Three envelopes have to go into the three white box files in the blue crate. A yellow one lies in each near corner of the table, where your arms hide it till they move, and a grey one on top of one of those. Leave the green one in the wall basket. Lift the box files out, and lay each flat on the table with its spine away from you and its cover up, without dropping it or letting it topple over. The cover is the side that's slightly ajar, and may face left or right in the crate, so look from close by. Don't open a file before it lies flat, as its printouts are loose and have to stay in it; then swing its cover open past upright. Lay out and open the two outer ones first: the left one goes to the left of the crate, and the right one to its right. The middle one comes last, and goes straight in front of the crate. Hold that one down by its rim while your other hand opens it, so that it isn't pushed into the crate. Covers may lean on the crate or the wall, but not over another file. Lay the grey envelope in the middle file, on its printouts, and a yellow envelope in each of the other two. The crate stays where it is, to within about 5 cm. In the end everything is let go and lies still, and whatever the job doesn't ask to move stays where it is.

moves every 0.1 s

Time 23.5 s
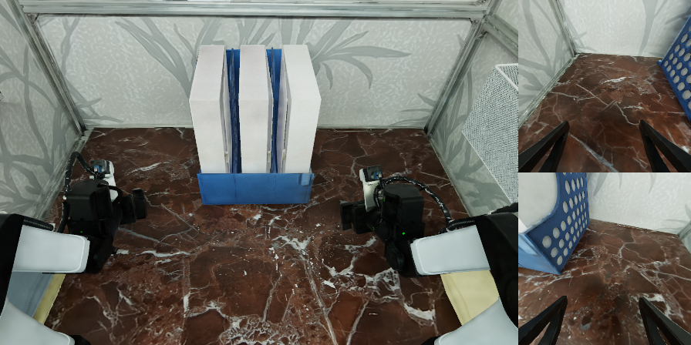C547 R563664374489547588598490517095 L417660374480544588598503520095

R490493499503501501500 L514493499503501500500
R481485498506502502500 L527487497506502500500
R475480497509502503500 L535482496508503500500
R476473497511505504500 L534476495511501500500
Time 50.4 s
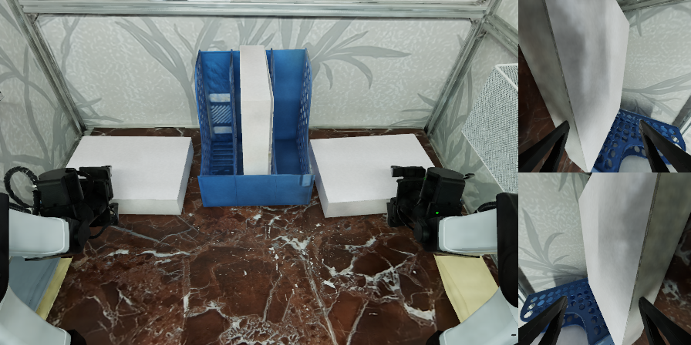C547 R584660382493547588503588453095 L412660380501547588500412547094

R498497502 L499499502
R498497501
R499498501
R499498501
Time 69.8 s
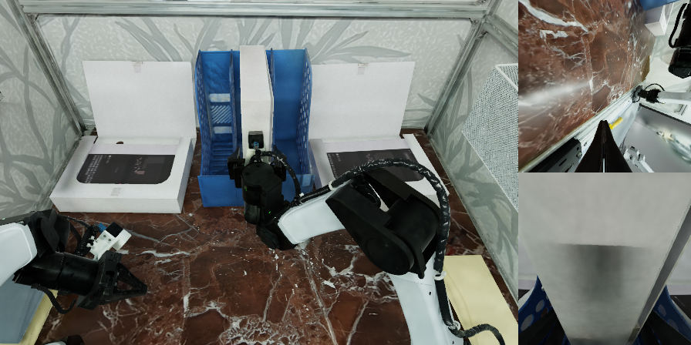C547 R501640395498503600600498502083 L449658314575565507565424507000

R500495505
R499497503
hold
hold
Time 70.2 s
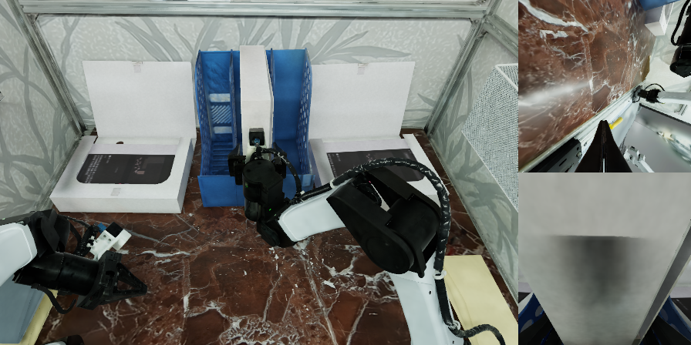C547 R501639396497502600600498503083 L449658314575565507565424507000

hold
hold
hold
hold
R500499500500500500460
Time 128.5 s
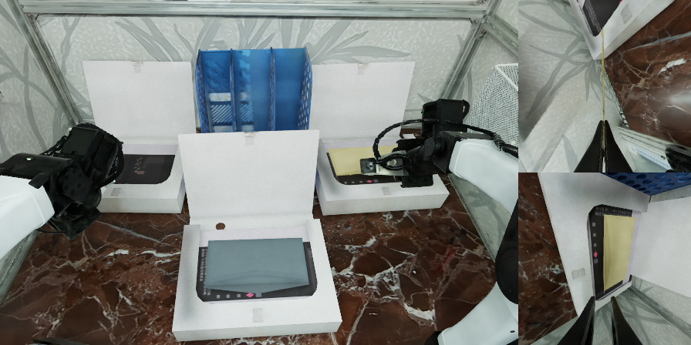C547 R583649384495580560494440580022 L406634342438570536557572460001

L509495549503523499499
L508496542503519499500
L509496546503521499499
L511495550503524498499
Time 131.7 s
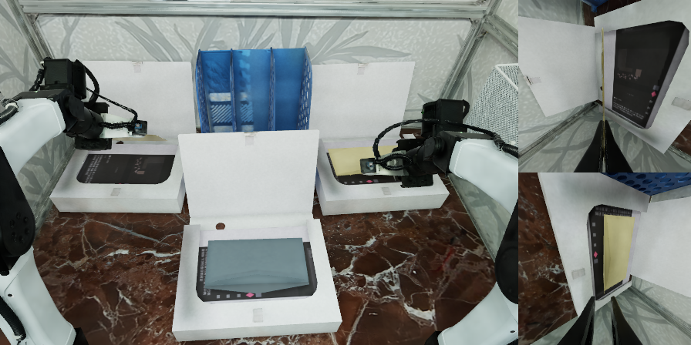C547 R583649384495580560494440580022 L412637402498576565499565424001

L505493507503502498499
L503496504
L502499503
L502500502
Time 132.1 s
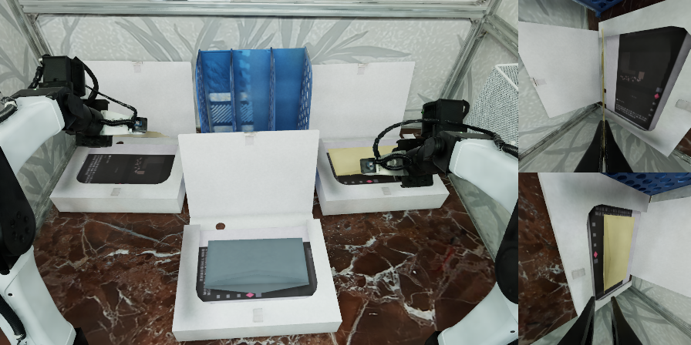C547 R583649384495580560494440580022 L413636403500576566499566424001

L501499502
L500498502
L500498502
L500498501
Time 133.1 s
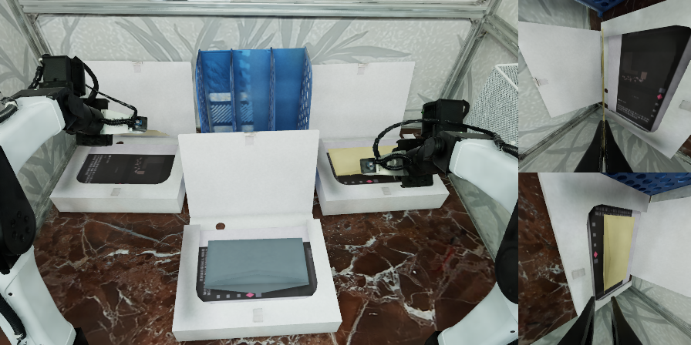C547 R583649384495580560494440580022 L413636404500574567499567426001

L500543502
L501554496
L502551487
L501540484
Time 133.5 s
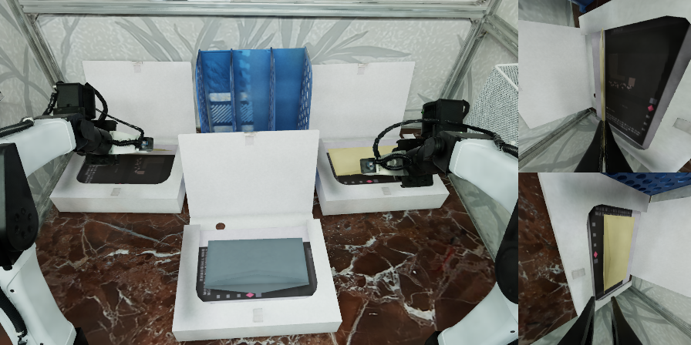C547 R583649384495580560494440580022 L414652402500577564499564423001

L500524487
L499514492502501500499
L498507496502501501499
L498509495
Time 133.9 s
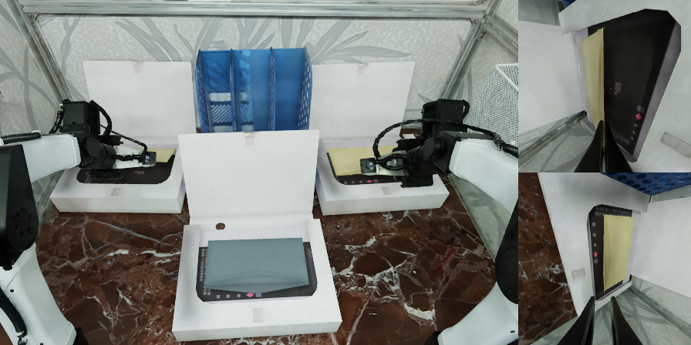C547 R583649384495580560494440580022 L414659400501577564499564423001

L499510493
L499513492498501500499
L498512493497501500499
L498514492497501500499
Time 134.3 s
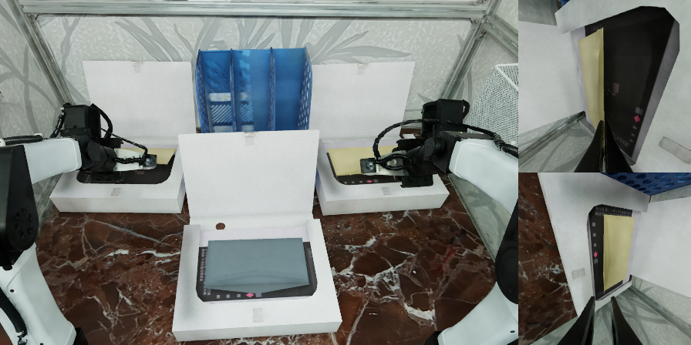C547 R583649384495580560494440580022 L414660399500576565499565424001

L498518491496501500499
L499521491495501500499
L499522490494501500499
L499520490495501500499
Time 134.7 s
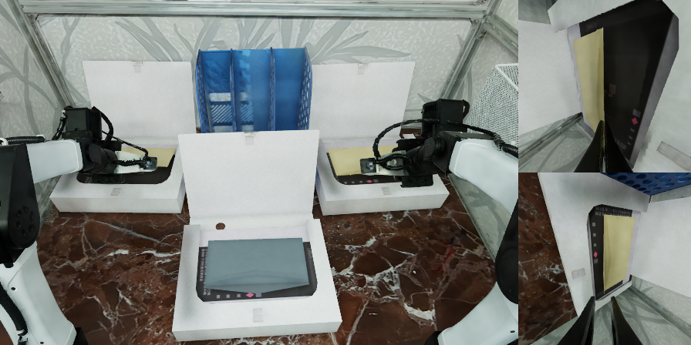C547 R583649384495580560494440580022 L414663399501577564499564423001

L499516491496500500499
L499514491496500500499
L499512492496500500499
L499512492496500500499
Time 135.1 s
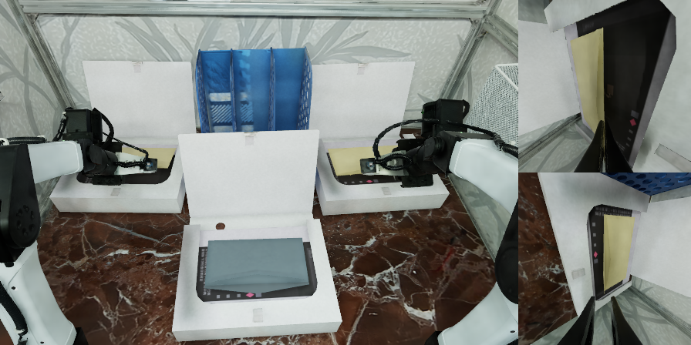C547 R583649384495580560494440580022 L414663399501577563499563423001

L499512492496500500499
L499512492496500500499
L499511492497500500499
L499508493
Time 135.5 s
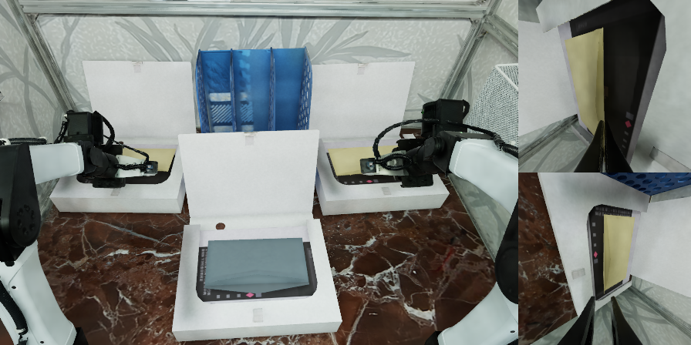C547 R583649384495580560494440580022 L414666397501579561499561421001

L499505496
hold
hold
L500499501500500500521
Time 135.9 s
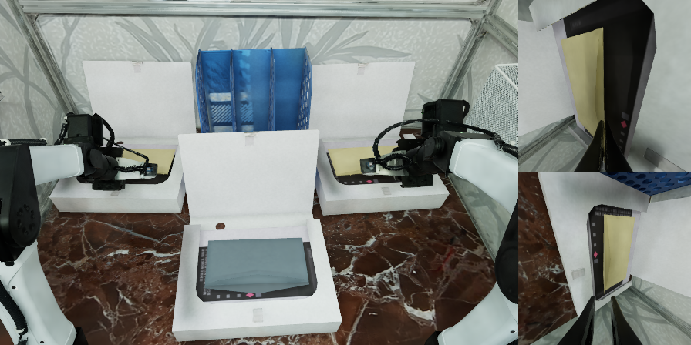C547 R583649384495580560494440580022 L414667397501579561499561421003

L500499501500500500521
L500499501500500500516
hold
hold
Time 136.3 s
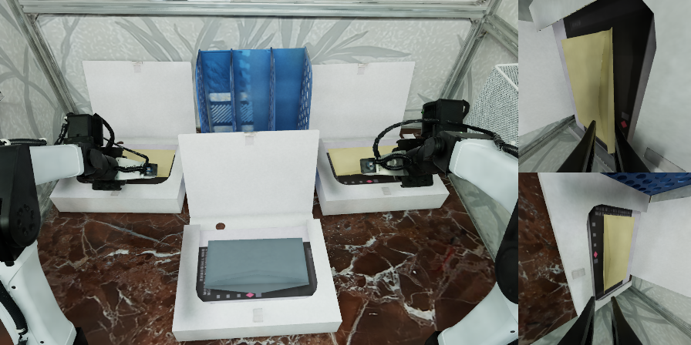C547 R583649384495580560494440580022 L414667397501579561499561421021

hold
L500481487
L499463473
L499446460
L500433454
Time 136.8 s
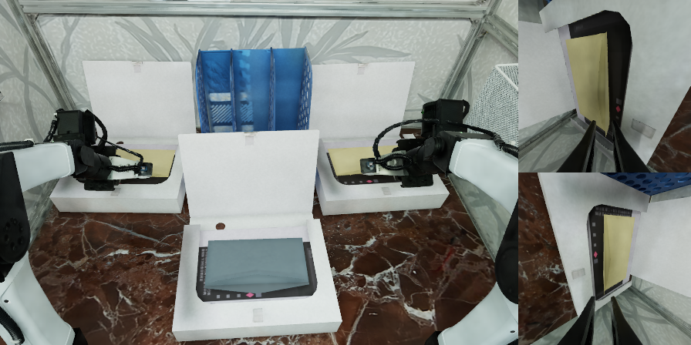C547 R583649384495580560494440580022 L413657390500579561499561421021

L502451466
L504479476
L505503485495502498500
L504508489495502498500
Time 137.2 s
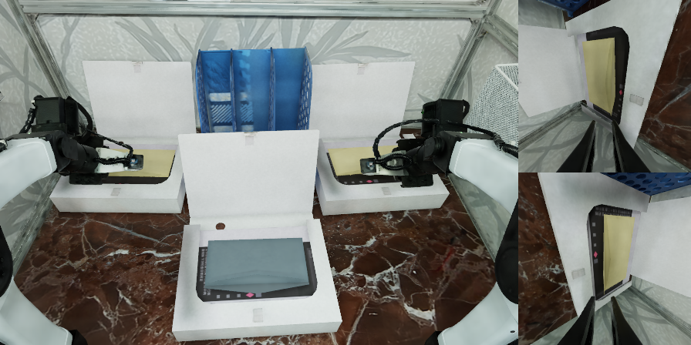C547 R583649384495580560494440580022 L413647385499578563499563422021

L504505492497501499500
L503503495
L502500497
L502497500
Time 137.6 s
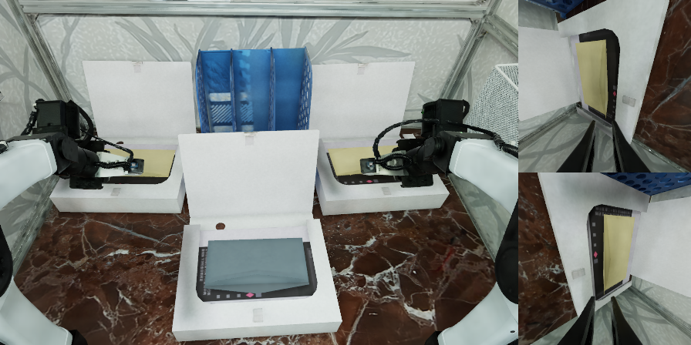C547 R583649384495580560494440580022 L413649383500580560499560420021

L502496501
L501496501
L501496501
L500496501
L500496501
L500496501
L500497501
L500498501
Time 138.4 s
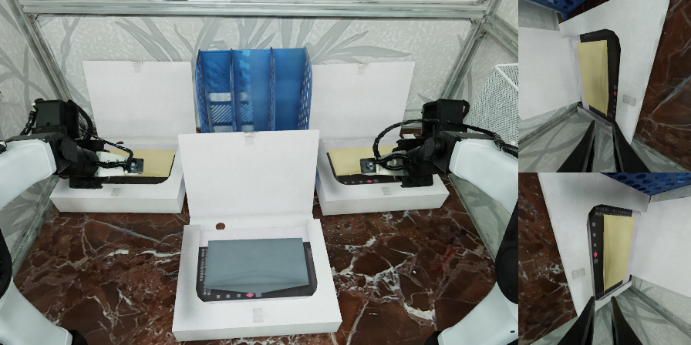C547 R583649384495580560494440580022 L413649383500580561499561420022

hold
hold
hold
hold
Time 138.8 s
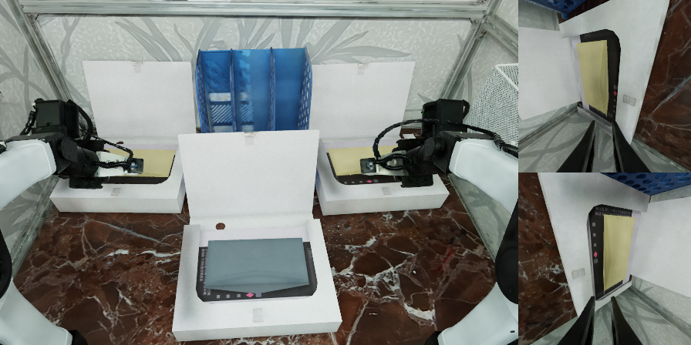C547 R583649384495580560494440580022 L413649383500580561499561420022

hold
hold
hold
hold
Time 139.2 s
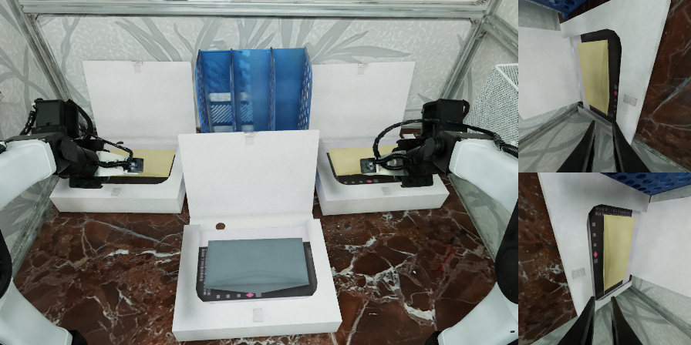C547 R583649384495580560494440580022 L413648383500579561499561421022

hold
hold
hold
hold
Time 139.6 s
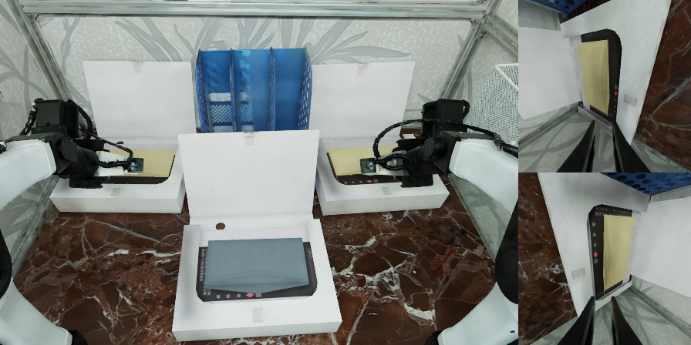C547 R583649384495580560494440580022 L413648383500579561499561421022

done
